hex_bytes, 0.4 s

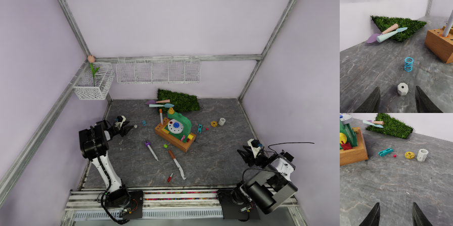R 415 758 341, -47 42 78, 86 0 52, 42. L -290 825 562, 72 26 65, 66 4 -75, 47. Camera 888, 0 78 63, 100 0 0

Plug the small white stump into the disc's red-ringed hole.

8008008008008008008837F880580480A80680779D
